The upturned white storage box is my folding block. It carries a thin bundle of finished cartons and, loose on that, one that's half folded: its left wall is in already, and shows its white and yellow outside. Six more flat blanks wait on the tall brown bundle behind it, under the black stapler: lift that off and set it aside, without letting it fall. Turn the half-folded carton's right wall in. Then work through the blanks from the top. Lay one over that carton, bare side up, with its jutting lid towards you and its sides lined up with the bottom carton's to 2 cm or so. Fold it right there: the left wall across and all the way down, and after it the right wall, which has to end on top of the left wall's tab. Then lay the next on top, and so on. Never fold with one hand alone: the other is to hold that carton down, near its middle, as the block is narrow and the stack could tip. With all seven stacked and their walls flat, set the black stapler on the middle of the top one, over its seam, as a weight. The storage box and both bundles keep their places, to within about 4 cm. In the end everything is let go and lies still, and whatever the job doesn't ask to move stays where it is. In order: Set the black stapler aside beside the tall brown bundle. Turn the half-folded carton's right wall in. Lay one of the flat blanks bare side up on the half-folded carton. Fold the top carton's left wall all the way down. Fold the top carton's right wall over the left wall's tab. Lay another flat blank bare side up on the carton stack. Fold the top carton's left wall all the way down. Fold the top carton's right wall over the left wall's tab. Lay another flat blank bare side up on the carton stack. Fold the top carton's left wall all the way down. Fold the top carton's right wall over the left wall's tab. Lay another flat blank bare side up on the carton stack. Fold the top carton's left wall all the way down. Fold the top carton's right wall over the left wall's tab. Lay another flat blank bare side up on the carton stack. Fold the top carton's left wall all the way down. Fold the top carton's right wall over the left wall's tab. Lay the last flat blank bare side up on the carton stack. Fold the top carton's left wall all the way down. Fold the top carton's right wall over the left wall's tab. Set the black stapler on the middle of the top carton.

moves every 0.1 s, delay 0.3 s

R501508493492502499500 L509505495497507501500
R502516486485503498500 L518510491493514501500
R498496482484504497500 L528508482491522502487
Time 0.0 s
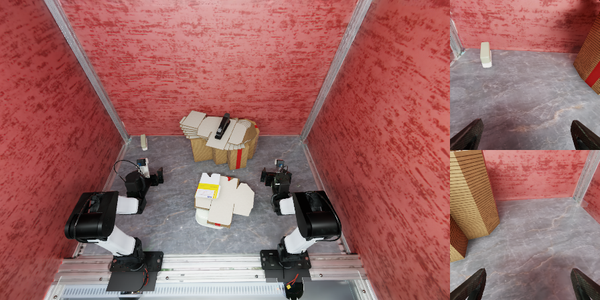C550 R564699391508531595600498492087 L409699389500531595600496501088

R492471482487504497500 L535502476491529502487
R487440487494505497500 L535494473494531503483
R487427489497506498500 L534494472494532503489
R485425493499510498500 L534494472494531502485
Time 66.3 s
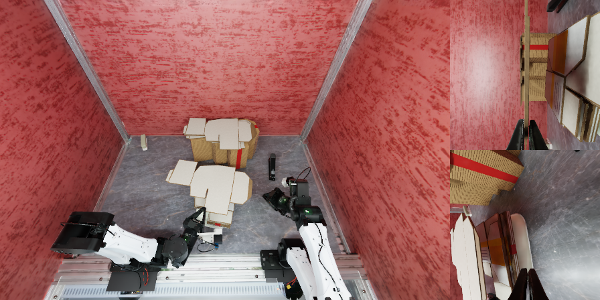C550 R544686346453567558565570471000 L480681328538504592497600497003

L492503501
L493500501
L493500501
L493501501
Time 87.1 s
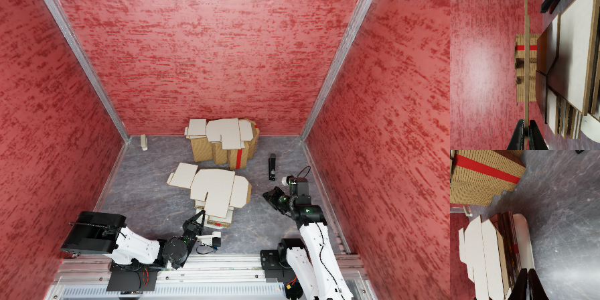C550 R544684347454567558566570472000 L479685328540504592497600497003

hold
hold
hold
hold
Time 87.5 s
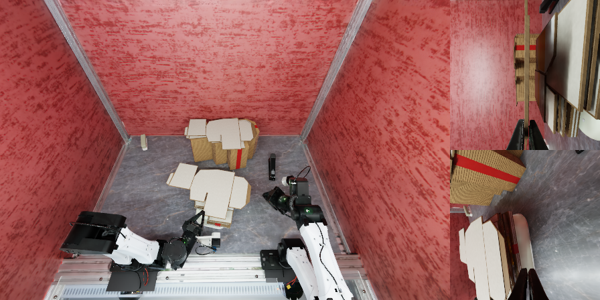C550 R544684347454567558566570472000 L479686327540504592496600497003

L501503500499500498498
L501506500498500496498
L501513500497500497498
L500518500497500498498
L500516501498500500498
L500513501499500502498
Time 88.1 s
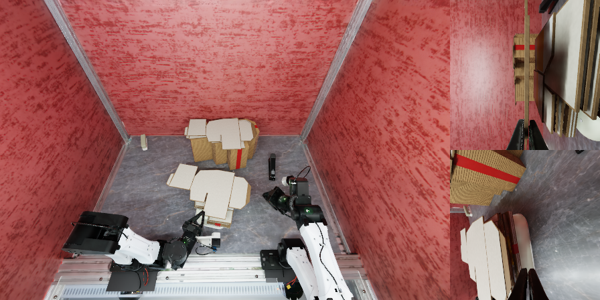C550 R544684347454567558566570472000 L479687327539505592497600496003

L500506500500500500514
L500505500500500501508
L500506500500500501523
L500504501500500500515
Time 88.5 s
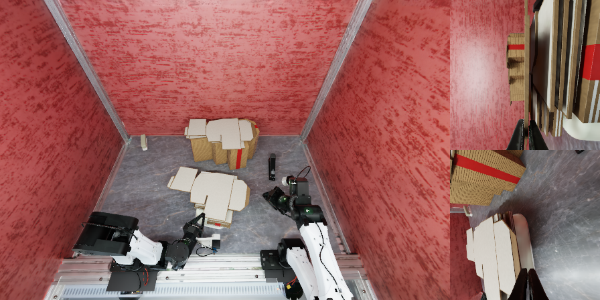C550 R544684347454567558566570472000 L479692327539506592496600495004

L493512499498500505509
L485520498497499510500
L481523497491502511500
L481522497486506510500
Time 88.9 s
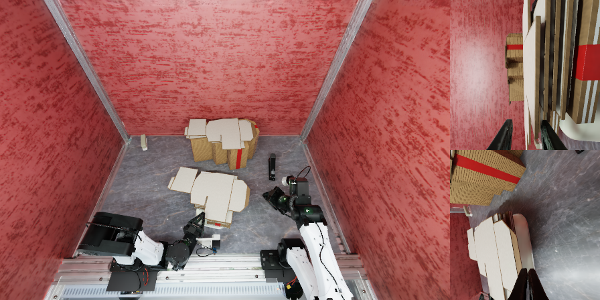C550 R544684347454567558566570472000 L479693327539507592496600495027

L490517498477512504500
L499517498470518500500
L503511502464520495494
L508501502461522489494
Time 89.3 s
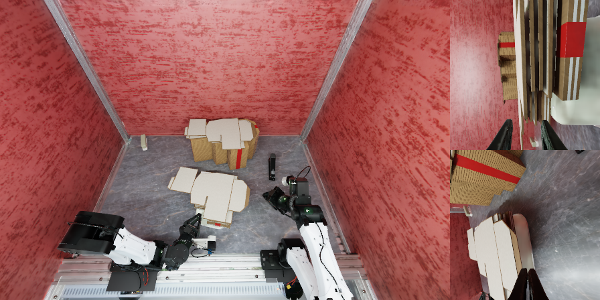C550 R544684347454567558566570472000 L474695326542514590494599487027

L509488503464520485493
L508482503467519483500
L501487502472518485500
L496489503475516486500
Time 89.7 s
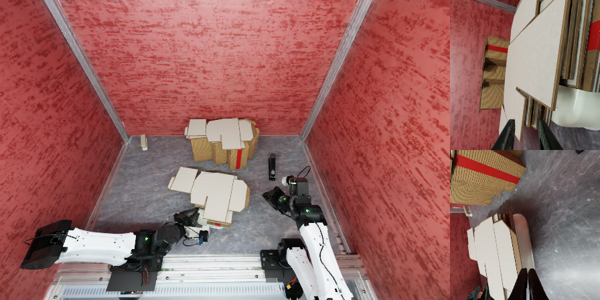C550 R544684347454567558566570472000 L472691332555531578507591459021

L491492502478515487495
L490490501481514487495
L488490501482514486500
L488489500483514486500
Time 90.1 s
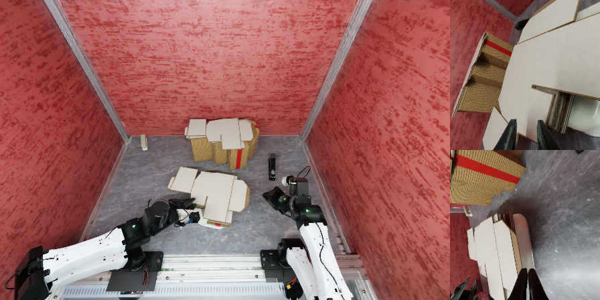C550 R544684347454567558566570472000 L468686339565538566519576438018

L487488501482514486500
L486488501482515485500
L482492502479515484495
L478495501477515483495
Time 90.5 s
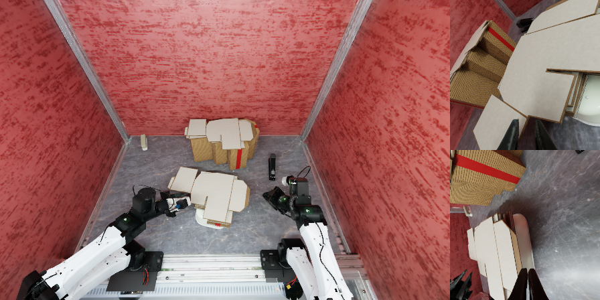C550 R544684347454567558566570472000 L459685346570540559527562426014

L473493504475513481495
L469491507473511479500
R501499505500506501500 L465490516477509480500
R501498510501511501500 L463488523482507481500
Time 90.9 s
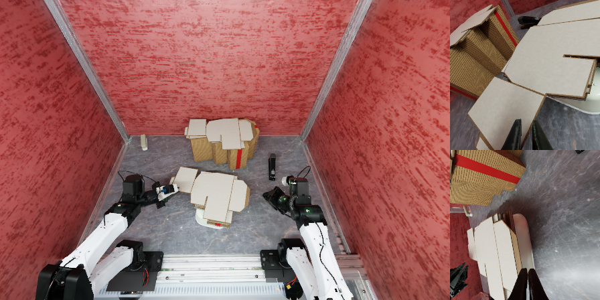C550 R544684347454567558566570472000 L448686353576543549533539414008

R491495513502513501500 L467508528490504486496
R481494515504513502500 L471528531496500490500
R471493514504511503500 L494536518498498491500
R466494515504512503500 L512531513500496492500
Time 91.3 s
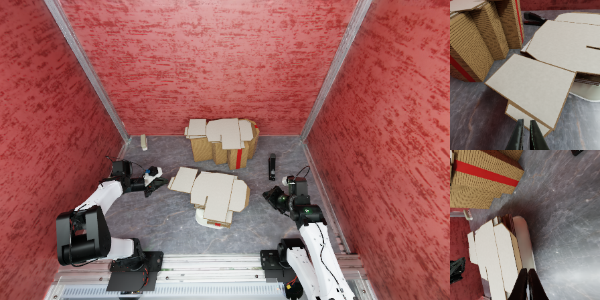C550 R543684348456567560564570469000 L433688365582543539537512408002

R457497515503511504500 L527513501500498492500
R449495515504510504500 L535500496498499493500
R436491514505507505500 L531491495499500495500
R425486513506504507500 L527488493500500496500
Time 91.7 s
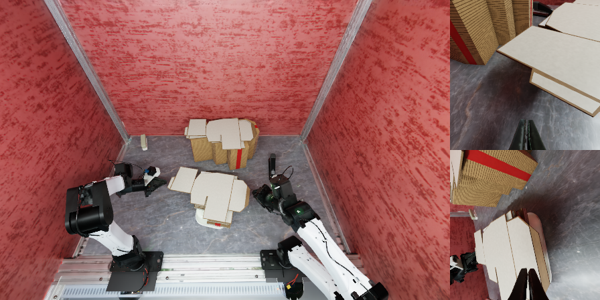C550 R531682348456566561563571470000 L430702370582542539541504409000

R435496510505502506500 L521491491500501497500
R452511507504500505500 L517496488498503497500
R482522502501501501500 L510497491498502498500
R500532497498501496500 L505496494498502498500
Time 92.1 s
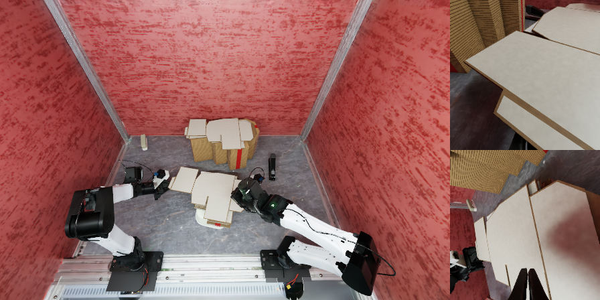C550 R508685349454567558565570471000 L441703367584540537540502408000

R518545485493500489500 L502496495
R529553476489499483500 L502495495
R525541480491500486500 L503495495
R524537482492500487500 L503495495
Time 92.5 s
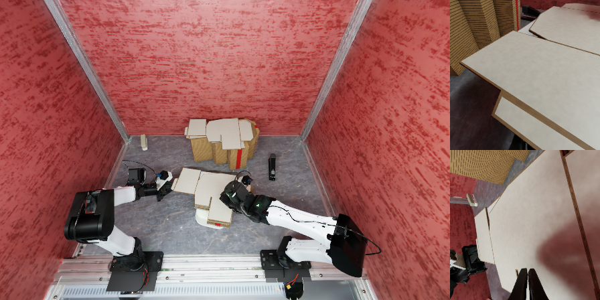C550 R500691349453567557565570471000 L443703366585540536539501408000

R523537482491500487500 L502496496
R523537482491499486500 L502497496
R523537482491499486500 L502498497
R523537482491499486500 L502497498
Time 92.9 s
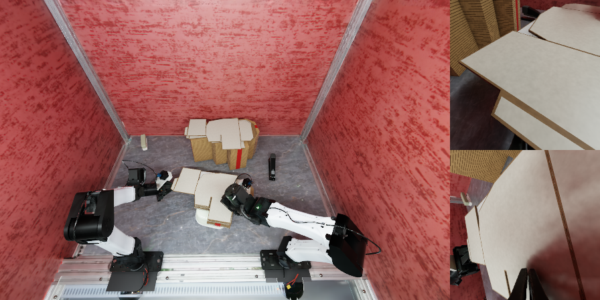C550 R501693348454568557566569471000 L443703365585540536539501408000

R522535483491499486500 L502496499
R522535483491499486500 L501497500
R522535483491499486500 L501497501
R522535483491499486500
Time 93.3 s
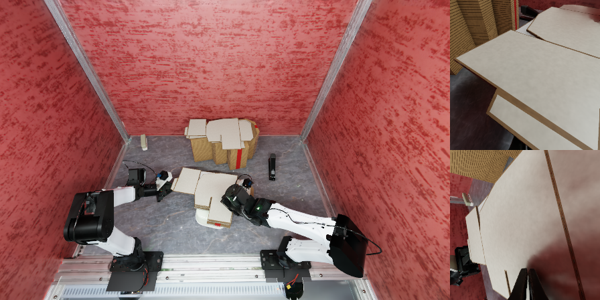C550 R501693348453567558565570472000 L444703364585540534538498408000

R522535483490499486500
R522535483490499486500
R522535483490499486500 L500497494496500500500
R522535483490499486500 L500495487491499500500
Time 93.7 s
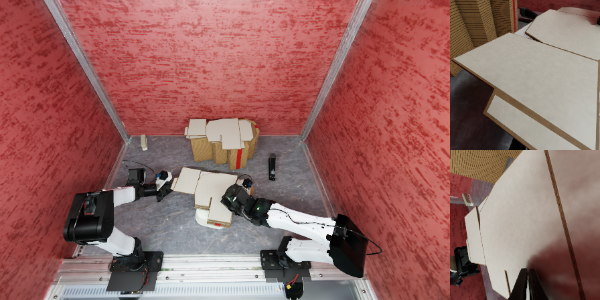C550 R501693348454567558565570472000 L444703364586539534537498407000

R522535483490499486500 L500479486488498502500
R522535483490499486500 L499466487487498503500
R522535483490499486500 L503456497490496507500
R522535483490499486500 L507456502491493511500
R522535483490499486500 L520464503492492512500
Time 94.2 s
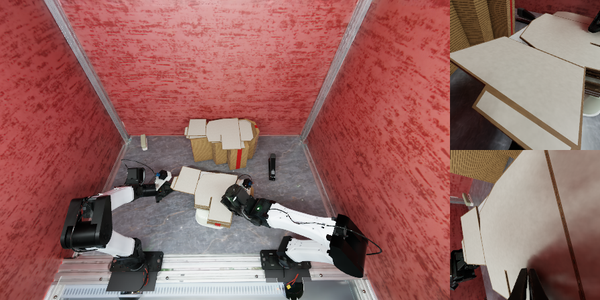C550 R501693348454567558565570472000 L445697362586540532537493407000

R522535483490499486500 L527469506494489512500
R522535483490499486500 L537480507495489511500
R522535483490499486500 L541487509497489511500
R522535483490499486500 L545499509499490510500
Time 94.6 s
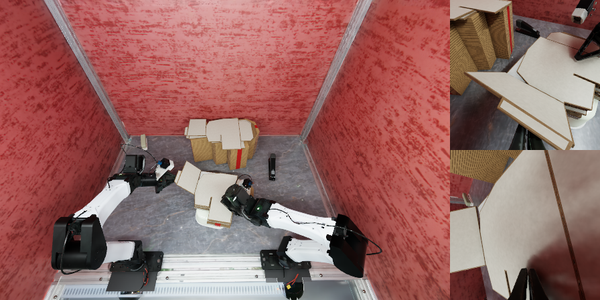C550 R501693348454567558565570472000 L451679362583545531537497407000

R522535483490499486500 L546507511502490510500
R522535483490499486500 L546519511502492509500
R522535483490499486500 L545526512502494508500
R522535483490499486500 L533531513503495506500
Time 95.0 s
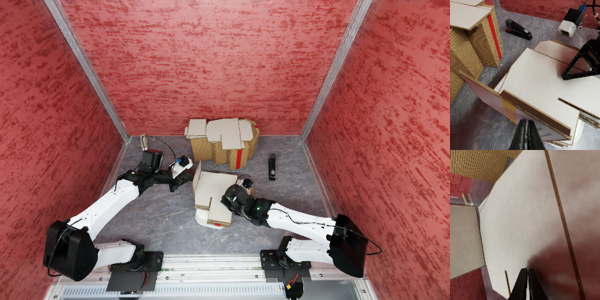C550 R501693348454567558565570472000 L469674358580554528534498406000

R522535483490499486500 L522532514504496503500
R522535483490499486500 L507533512502496503500
R522535483490499486500 L496539508498495505500
R508517488495496493500 L484547499492494510500
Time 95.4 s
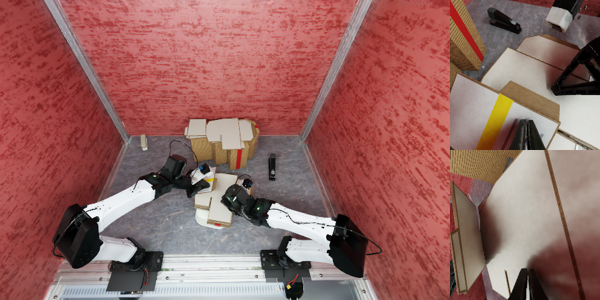C550 R501693348454567558565570472000 L484682355576560524530499405000

R494499493499492499500 L474553491488493514500
R511490487499484501500 L477543493491494512500
R529483481499477503500 L479537495492494511500
R544481484502477508500 L480536496492494511500
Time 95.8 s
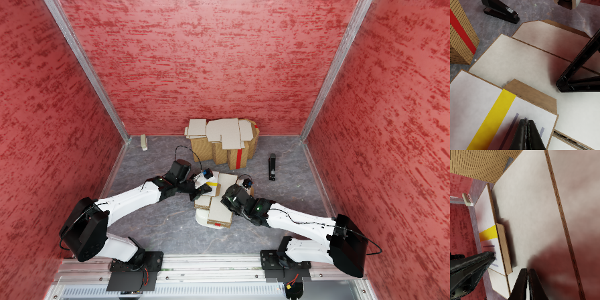C550 R501693348454567558566570472000 L485691354574563522530497405000

R546485486505478511500 L480536496491494511500
R539497486505479509500 L480536496491494512500
R533501486505480508500 L480536496491494512500
R527498486506480508500 L481535496492494511500
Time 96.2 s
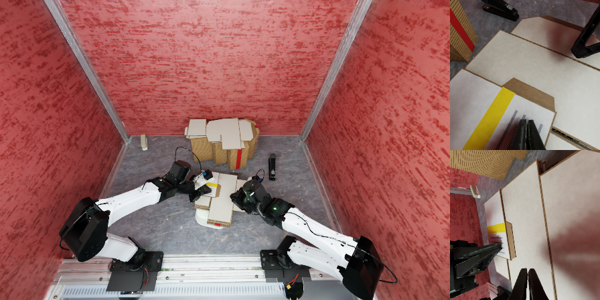C550 R512687347443562553563575480000 L484692354574563522530497405000

R525494488509481509500 L481535496492494511500
R528491499514485507500 L481535496492494511500
R532488510519489506500 L481535495492494511500
R528513520516498503500 L481535496492494511500
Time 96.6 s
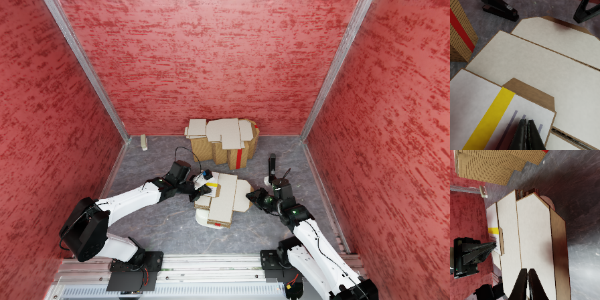C550 R528687348435556552558580486000 L484692354575563521530497405000

R523539527511506502500 L481535496492494511500
R493546515500506502500 L481535496492494512500
R473531509494508503500 L481535496492494512500
R472497504494506499500 L481535496491494512500
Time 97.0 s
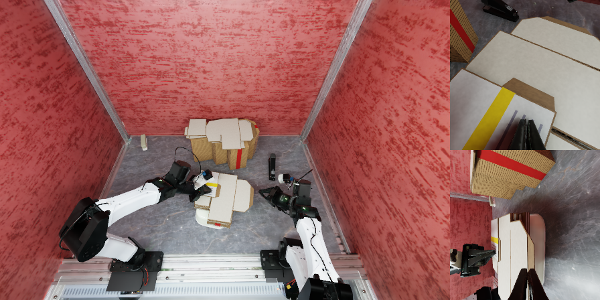C550 R541691353434548558554584491000 L484692354575563522530497405000

R486478501493508495500 L481535496491494512500
R498457512497516492500 L481535496492494512500
R496442520501520489500 L481535496492494512500
R478443523503519491500 L481535495491494512500
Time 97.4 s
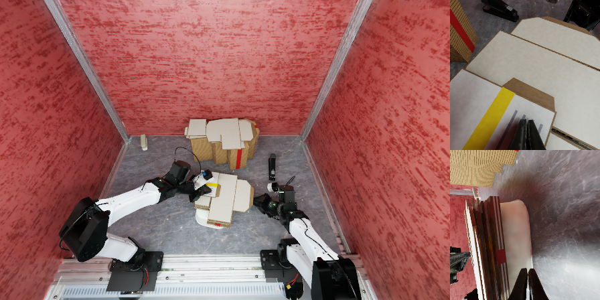C550 R533704350434556550554582481000 L484692354575563522530497405000

R468449525504520492500 L481535496492494512500
R456468524502517494500 L481535495492494512500
R449483524501516496500 L481535495491494512500
R452503519501512497500 L481535495491494512500
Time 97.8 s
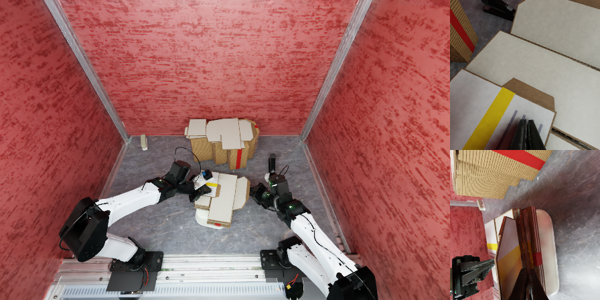C550 R525686354444559558559578478000 L484692354575563522530497405000

R454512514502509499500 L481535495492494512500
R472517506501505499500 L481535495492494512500
R486519498500502499500 L481535495491494512500
R506523489497501495500 L481535495491494512500
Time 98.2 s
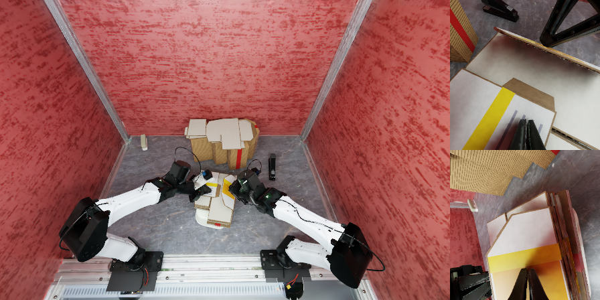C550 R507687357453568557566570471000 L484692354575563522530497405000

R521539478491500489500 L481535495491494512500
R522538478490499488500 L481535496491494512500
R520536479489499488500 L481535495492494512500
R520536480489499487500 L481534495492494512500
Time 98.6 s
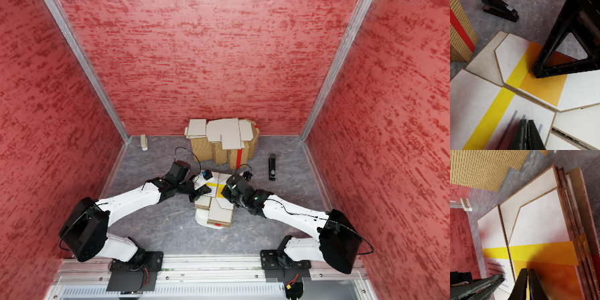C550 R501692356455568558566569471000 L484692354575563522530497405000

R520536480489499487500 L481535495491494512500
R520536480489499487500 L481535495491494512500
R520536480489499487500 L481535495491494512500
R519536480489499487500 L481535496491494512500
R519536480489499487500 L481534496492494512500
R512521487493498492500 L487516498496496508500
R504506494497498496500 L493497501501499505500
R518493485494495494500 L488481517513494513514
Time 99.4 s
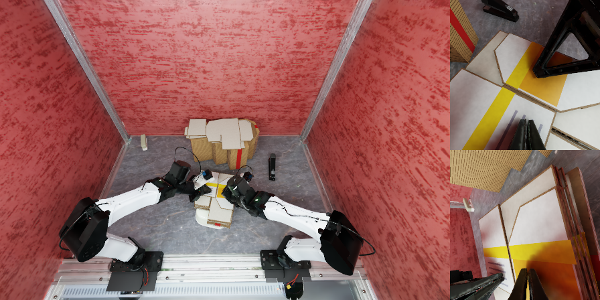C550 R501692356454567559566570471000 L484692354575563522530497405000

R533482475491492491500 L484465533526488521509
R551480470493489494500 L491455547540485523514
R559480472498489499500 L500448554551485522506
R559489473500489501500 L503454552552485522513
